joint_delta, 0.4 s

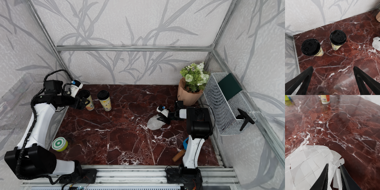R joints -3 115 57 -11 -50 -61, 384 -193 25, 27 76 -60, 94 -35 -3, 27. L joints 11 81 80 -52 25 28, 367 307 267, 62 -30 -73, -42 -91 1, 94. Camera -121 -62 894, 64 0 -77, 0 -100 0

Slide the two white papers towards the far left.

R502509521506520514473 L500500500500500500501
